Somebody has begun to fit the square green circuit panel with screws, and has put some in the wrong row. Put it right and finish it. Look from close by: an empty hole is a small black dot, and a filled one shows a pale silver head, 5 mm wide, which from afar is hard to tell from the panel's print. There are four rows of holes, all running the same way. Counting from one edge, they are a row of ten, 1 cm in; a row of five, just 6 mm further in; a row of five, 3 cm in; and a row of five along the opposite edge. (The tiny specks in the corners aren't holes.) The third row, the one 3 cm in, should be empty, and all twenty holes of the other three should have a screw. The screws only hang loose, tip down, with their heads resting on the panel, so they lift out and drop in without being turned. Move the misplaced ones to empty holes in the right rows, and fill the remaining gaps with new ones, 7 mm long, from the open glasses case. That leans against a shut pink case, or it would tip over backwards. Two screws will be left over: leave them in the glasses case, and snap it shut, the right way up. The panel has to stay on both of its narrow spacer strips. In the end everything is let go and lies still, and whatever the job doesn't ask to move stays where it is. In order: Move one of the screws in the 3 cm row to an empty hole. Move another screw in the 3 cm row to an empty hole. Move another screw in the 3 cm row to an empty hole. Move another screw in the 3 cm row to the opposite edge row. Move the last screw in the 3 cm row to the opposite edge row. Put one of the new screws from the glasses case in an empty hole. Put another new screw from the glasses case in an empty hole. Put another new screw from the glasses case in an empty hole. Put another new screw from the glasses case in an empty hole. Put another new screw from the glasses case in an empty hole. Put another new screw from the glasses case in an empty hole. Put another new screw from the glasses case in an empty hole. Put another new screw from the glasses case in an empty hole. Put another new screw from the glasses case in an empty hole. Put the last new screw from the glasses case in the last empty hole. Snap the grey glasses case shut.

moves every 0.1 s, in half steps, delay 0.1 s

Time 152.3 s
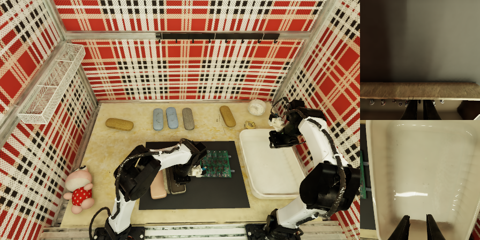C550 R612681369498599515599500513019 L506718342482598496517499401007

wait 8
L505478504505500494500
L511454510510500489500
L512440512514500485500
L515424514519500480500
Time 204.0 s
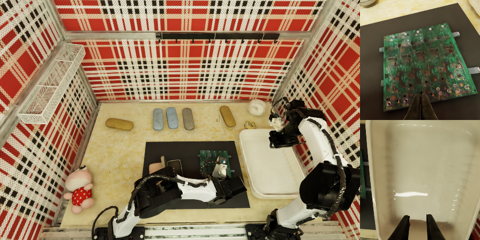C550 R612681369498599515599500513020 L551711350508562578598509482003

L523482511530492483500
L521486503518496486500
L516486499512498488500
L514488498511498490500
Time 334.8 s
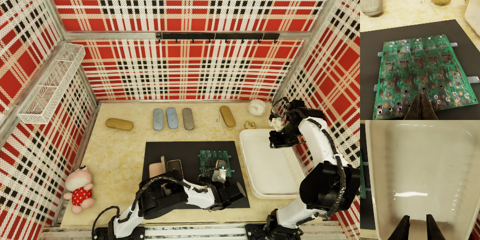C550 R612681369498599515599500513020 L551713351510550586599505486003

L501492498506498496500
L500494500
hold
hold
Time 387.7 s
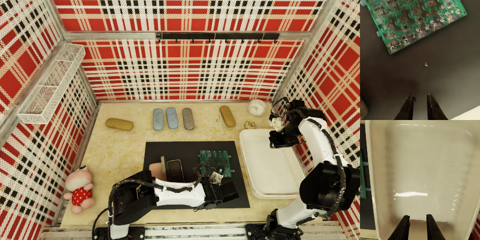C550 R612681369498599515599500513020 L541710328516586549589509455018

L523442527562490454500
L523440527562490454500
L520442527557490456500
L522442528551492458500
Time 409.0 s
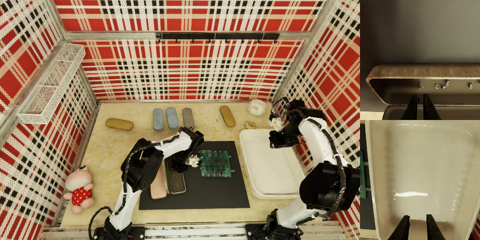C550 R612681369498599515599500513020 L500715354472596493517498402009

L497528501
L498522504
L500516504
L503512504
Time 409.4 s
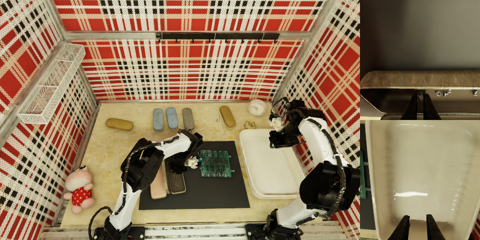C550 R612681369498599515599500513020 L499717353472596493517498402009

L502510501
L502510501
L502508501
L502504501
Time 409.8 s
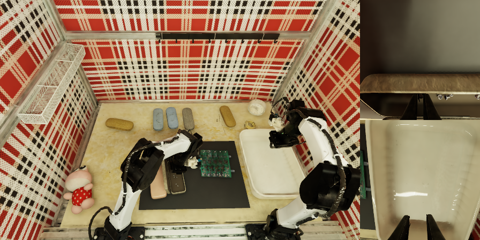C550 R612681369498599515599500513020 L499718354472596494517498401009

hold
hold
hold
L500502500500500500495
L502500501500500500495
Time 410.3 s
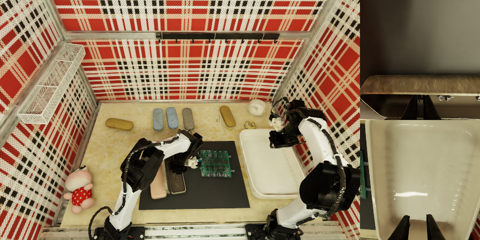C550 R612681369498599515599500513020 L499718354473596494517499401007

hold
hold
hold
hold
L504500502500500500507
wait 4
L505478507507500495500
L510456511511500490500
L510442511515500487500
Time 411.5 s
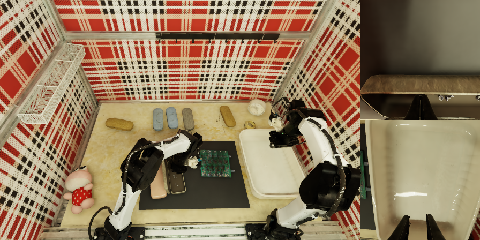C550 R612681369498599515599500513020 L500718354473596494517499401003

L511428514519500485500
L522434504515500487500
L532450493511500492500
L542468482504498495500
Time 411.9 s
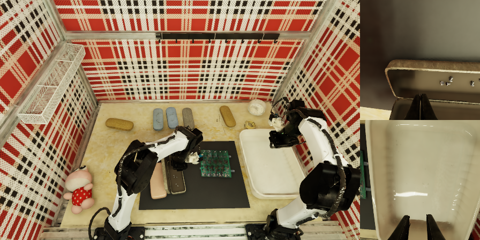C550 R612681369498599515599500513020 L502710356479598502517506402003

L548476470
L552484465
L553492464496494503500
L556504458494484504500
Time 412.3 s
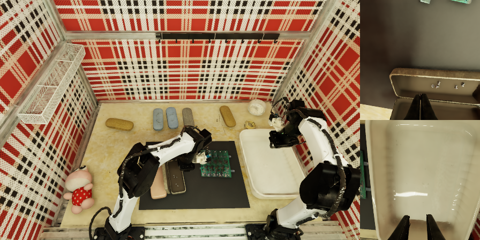C550 R612681369498599515599500513020 L511706354482598506515509401003

L555508455492472503500
L556506454490458502500
L558502455489448499500
L558502453488442501500
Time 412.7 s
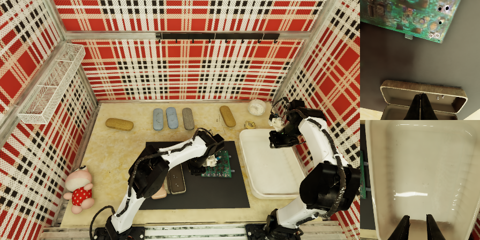C550 R612681369498599515599500513020 L522707350481598504524509403003

L557504447487440500500
L553504446486438502500
L551504445486438502500
L549504448485438504500
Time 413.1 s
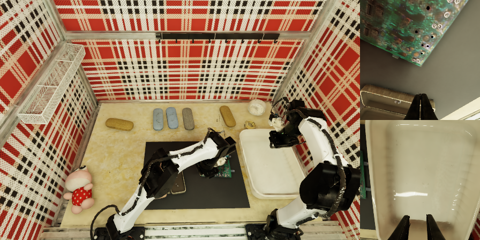C550 R612681369498599515599500513020 L534707345484599498548506412003

L547504449485438504500
L540510450485438504500
L534514452486438506500
L522528459486440506500
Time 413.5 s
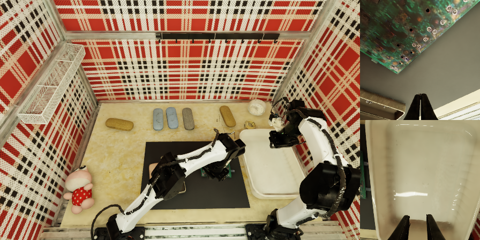C550 R612681369498599515599500513020 L544707340488599491572502431003

L516536468487448505500
L506538474488456506500
L503540479492470503500
L502540486492482503500
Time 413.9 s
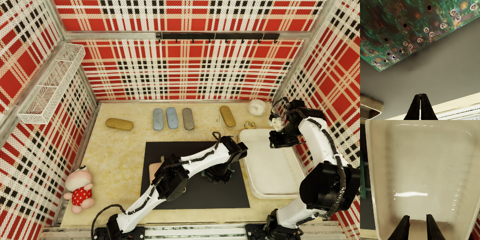C550 R612681369498599515599500513020 L546710337490598486584501445003

L500536487494488504500
L504528491496492500500
L500530491495494502500
L496532489495496502500
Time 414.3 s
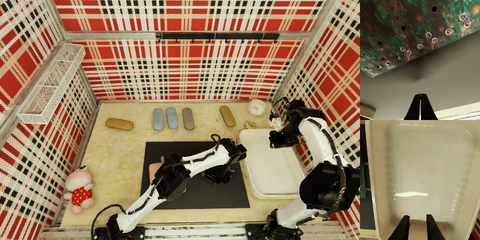C550 R612681369498599515599500513020 L547714337490598485586501449003

L498530490495496502500
L496524489495496502500
L498516490495496502500
L496514489495496502500
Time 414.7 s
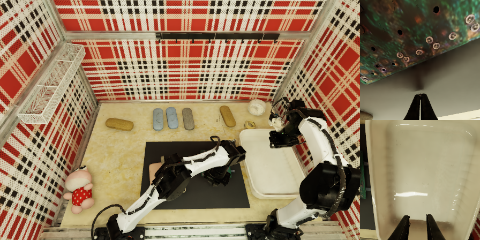C550 R612681369498599515599500513020 L547717337490598485586501449003

L496512489494496504500
L494512488494496504500
L494512488494496504500
L494510490494496504500
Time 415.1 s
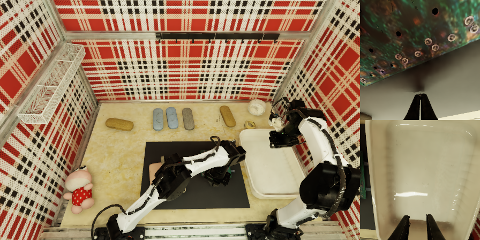C550 R612681369498599515599500513020 L547717337491598484587500450003

L495510491496498505500
L495508493
L495504496
L495498496
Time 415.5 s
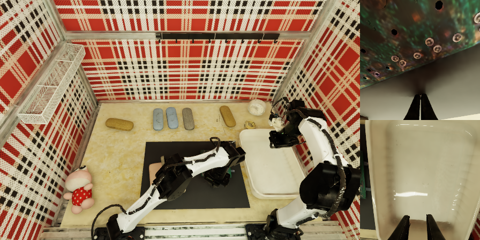C550 R612681369498599515599500513020 L547719336490598483587500451003

L496496498
L498496499
hold
hold
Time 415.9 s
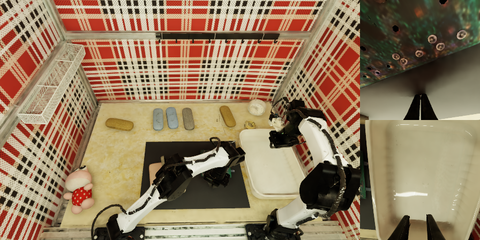C550 R612681369498599515599500513020 L546719336489598482587501451003

hold
hold
L504498502
L504498502
hold
L503498504
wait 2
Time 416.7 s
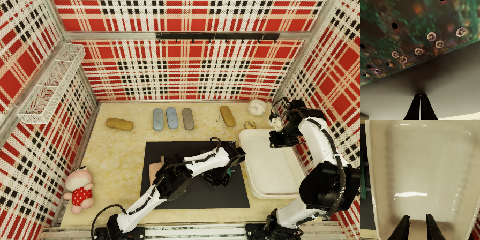C550 R612681369498599515599500513020 L546718335489598482587501451003

hold
hold
L500500500501500498514
L500500500501500498510
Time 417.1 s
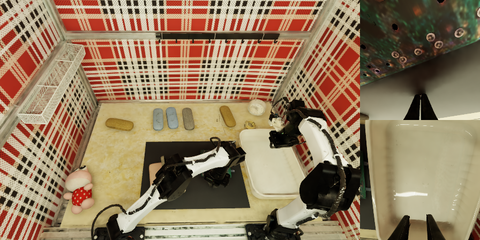C550 R612681369498599515599500513020 L546718335489598482587501451008

L500500500501500498505
hold
hold
hold
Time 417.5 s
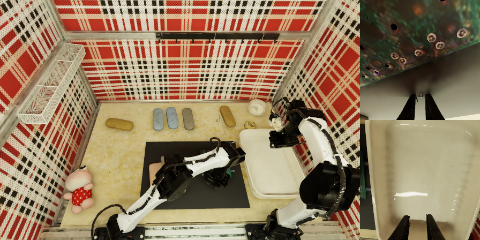C550 R612681369498599515599500513020 L546719335489598482587501451014

L502494501
L502452501506500496506
L502410501512498494506
L501398498525498485500
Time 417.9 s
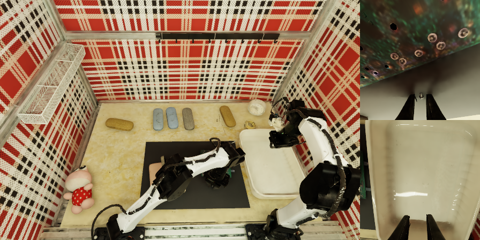C550 R612681369498599515599500513020 L546718335489598482587501451018

L501398498539496479500
L496426498547494476500
L509456509552494474500
L518482518555492473500
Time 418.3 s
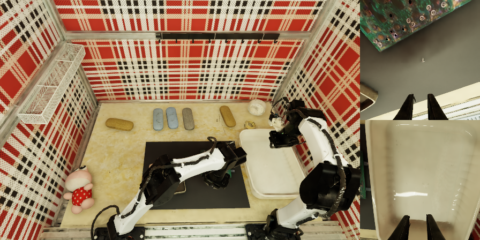C550 R612681369498599515599500513020 L543705332496600496587501450019

L523492522558490472500
L526486524560490469500
L529474527562490463500
L531468528563490462500
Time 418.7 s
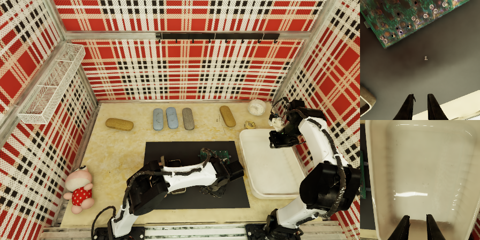C550 R612681369498599515599500513020 L541708329504598519587506451019

L530466530563488462500
L531466528561488461500
L531464528561488461500
L529462527562488459500
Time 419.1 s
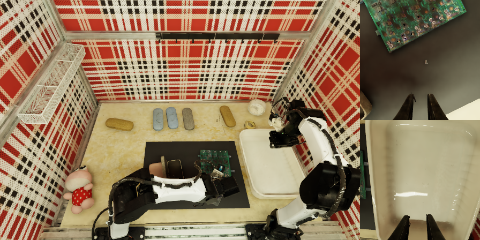C550 R612681369498599515599500513020 L541709328516588545588508453019

L530456526562488459500
L528454525563488457500
L528450525561488456500
L527452526556488458500
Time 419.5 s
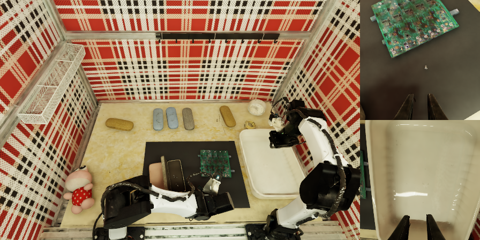C550 R612681369498599515599500513020 L541710327524573563589509455019

L527454526550488462500
L529464532537490469500
L527482531527492477500
L522496528518494486500
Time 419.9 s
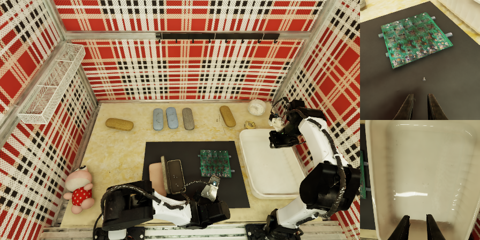C550 R612681369498599515599500513020 L543708329532556576591505458019

L516506523512494493500
L511506523510494494500
L508508524507494495500
L507508523507496495500
